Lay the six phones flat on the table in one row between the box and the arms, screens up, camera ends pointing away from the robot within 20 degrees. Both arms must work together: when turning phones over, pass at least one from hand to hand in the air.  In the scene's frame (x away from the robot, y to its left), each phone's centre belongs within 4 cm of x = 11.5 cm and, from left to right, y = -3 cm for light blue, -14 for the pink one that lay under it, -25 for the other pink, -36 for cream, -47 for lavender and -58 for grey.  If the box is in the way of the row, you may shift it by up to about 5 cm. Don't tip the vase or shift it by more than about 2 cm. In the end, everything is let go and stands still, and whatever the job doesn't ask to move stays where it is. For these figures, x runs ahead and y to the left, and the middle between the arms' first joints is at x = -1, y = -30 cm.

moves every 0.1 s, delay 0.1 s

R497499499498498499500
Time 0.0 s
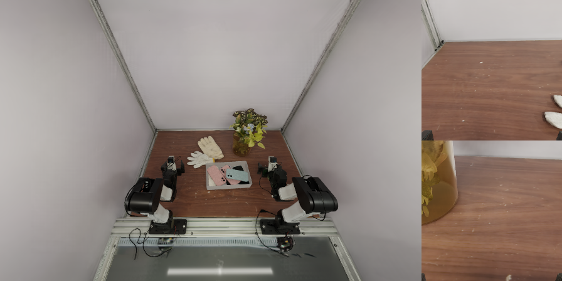C549 R592700374502532595600498499094 L434693375488520597599508511094

R495498498497496498500
R489495497494491495500
R483491497491486492500
R478492496488482490500
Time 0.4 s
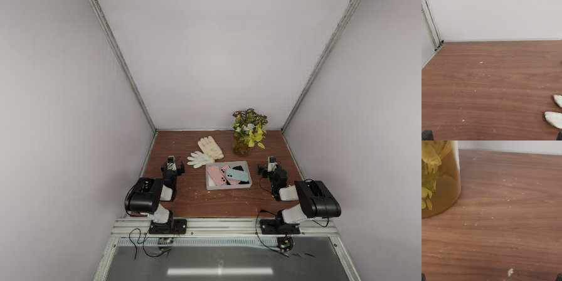C549 R591699372499535594600496502094 L434693375488520597599508511094

R475497493484479489500
R474505488480478488500
R472509485478477488500
R471508484478477488500
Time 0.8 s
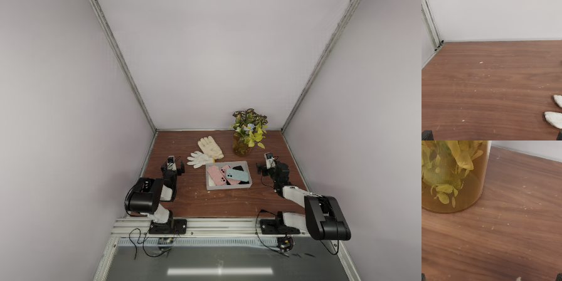C549 R585694373488545588597487520094 L434693375488520597599508511094

R470506483479476488500
R470504482480476488500
R471501481481477488500
R472501481481477488500
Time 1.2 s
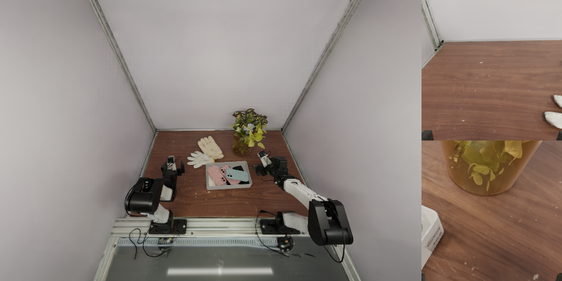C549 R577693371477562575589482543094 L434693375488520597599508511094

R473502481480477488500
R474505480480477488500
R474505479480477488500
R474505478480477488500
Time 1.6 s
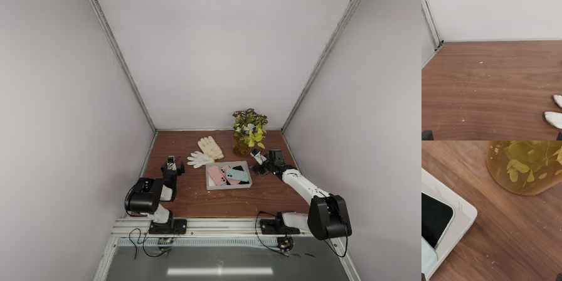C549 R569692369471576558575480563094 L434693375488520597599508511094

R475504478480477488500
R477504478480477488500
R478503477480478488500
R479503477480478487500
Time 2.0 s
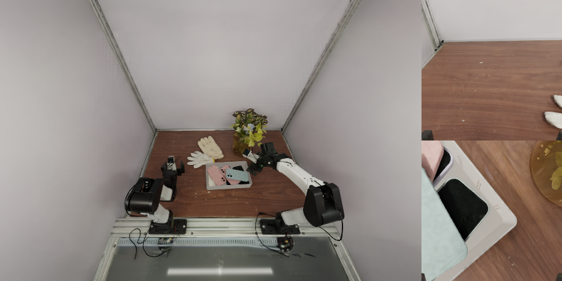C549 R561691366469587538557485581094 L434693375488520597599508511094

R480502476481478487500
R489503478485484490500
R492503478486486491500
R493502480486487491500
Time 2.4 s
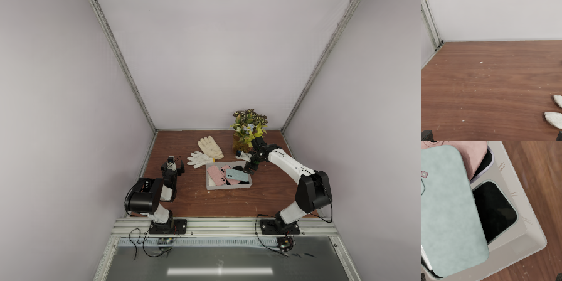C549 R554691363472594520539493592094 L434693375488520597599508511094

R490500484487487491500
R493500485490490493500
R496501483490491494500
R497500484490492494500
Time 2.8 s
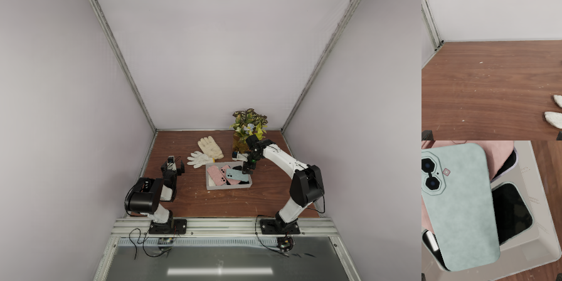C549 R551691361477597509529498596094 L434693375488520597599508511094

R494499487490491494500
R493500487490490494500
R495500486491491494500
R499500487491492494500
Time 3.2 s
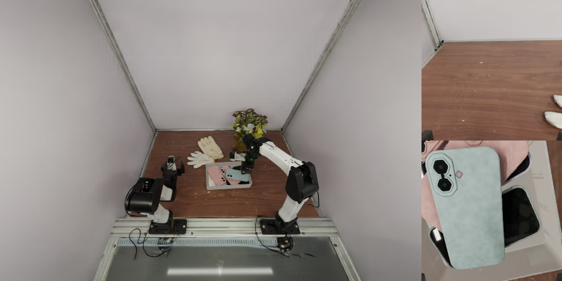C549 R548691361480598502522502597094 L434693375488520597599508511094

R502499488491494494500
R503499490492495495500
R503500489493496496500
R503500488494497497500
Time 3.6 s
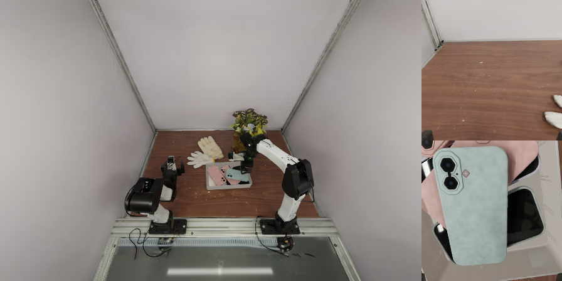C549 R548691361484599497518506598094 L434693375488520597599508511094

R502500489495498498500
R501500490495498498500
R500500492496498499500
R500500495
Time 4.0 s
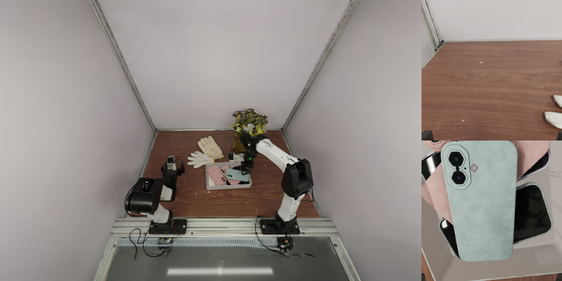C549 R548691359485599494517508598094 L434693375488520597599508511094

R500500497
hold
hold
hold
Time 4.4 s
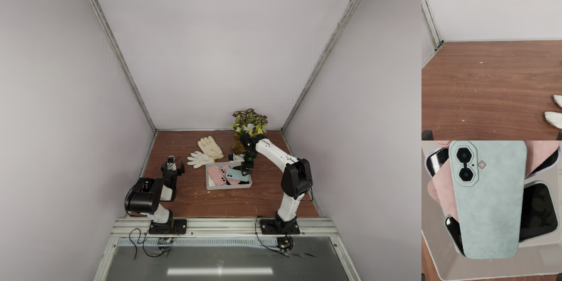C549 R549691358486599492516510598094 L434693375488520597599508511094

hold
R494513497501499501500
R489525493501497501500
R490525492500497501500
R492526497
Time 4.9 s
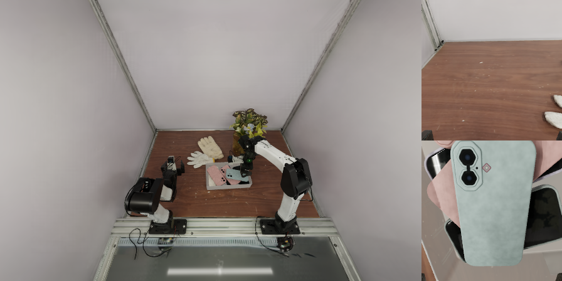C549 R547695356487599490513511598094 L434693375488520597599508511094

R496524504503501503500
R498528504502501502500
R498526503
R498517505
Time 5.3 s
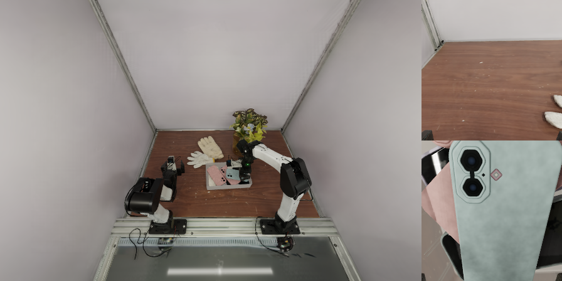C549 R546702355487599490512511599094 L434693375488520597599508511094

R498515504
R499514502
R500515501
R500514500
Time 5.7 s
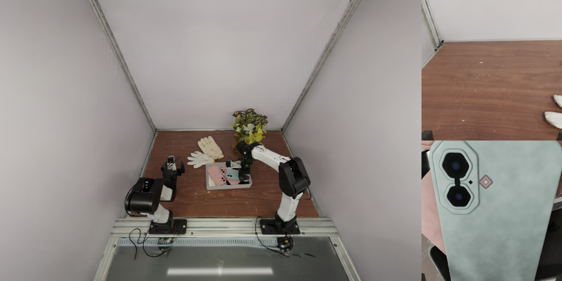C549 R546705356486599492512510599094 L434693375488520597599508511094

R500513500
R500514500
R500514499
R500512499
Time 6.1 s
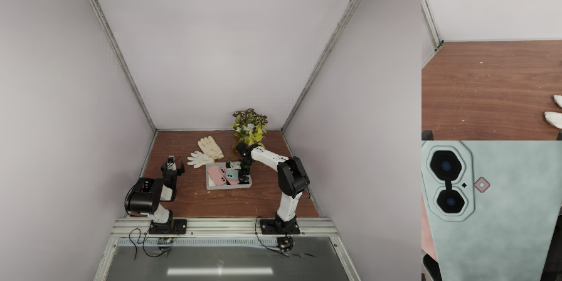C549 R546708356486599492512510599094 L434693375488520597599508511094

R500508499
R500506499
R501505499
R501505498
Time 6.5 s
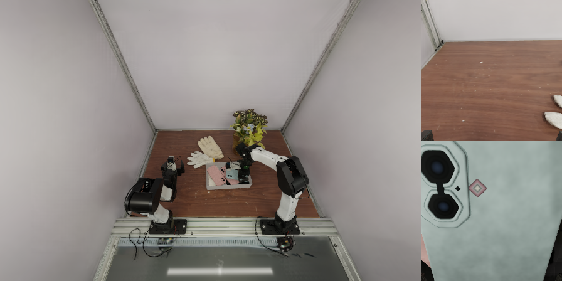C549 R546709356486599492512509599094 L434693375488520597599508511094

R501505498
R501504498
R501502500
hold
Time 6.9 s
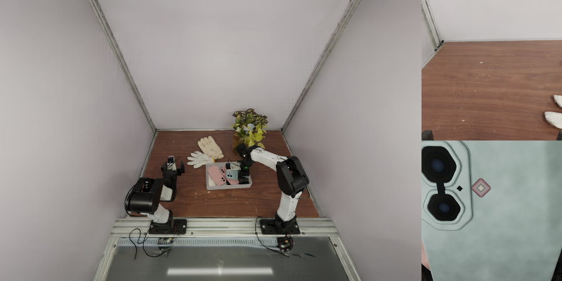C549 R546711356486599492512510599094 L434693375488520597599508511094

hold
hold
hold
hold
R500500499500500500463
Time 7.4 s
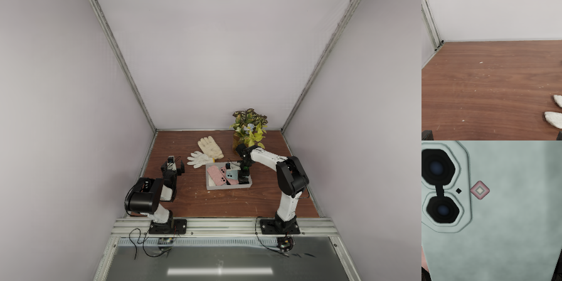C549 R545711356485599492512510599094 L434693375488520597599508511094

R500500499500500500463
R500500499500500500478
R500500499500500500483
R500500499500500500483
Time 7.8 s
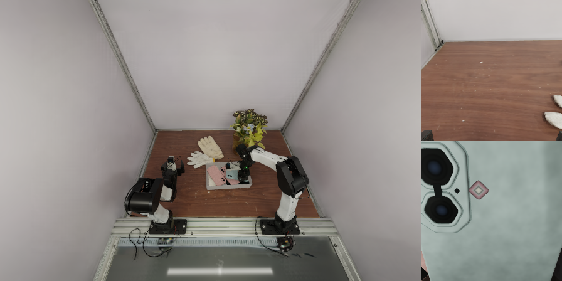C549 R545711356485599492512510599074 L434693375488520597599508511094

R500500499500500500483
R501493500 L503498498499502499500
R501486500 L507496497499505497500
R499471499499501501490 L515491493497511493500
R497457498498501503490 L524489489495516490500
R491451497497503508490 L530490485492521487500
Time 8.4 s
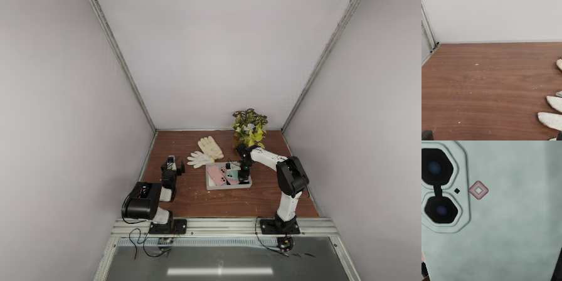C549 R546709355485598490512511599074 L437690374493520598600506506094

R486451495496504514490 L534496483489524485500
R482457490493506520490 L536501483486525484500
R478461489492508524490 L539500484486526484500
R474462490491508527490 L540494484487527483500
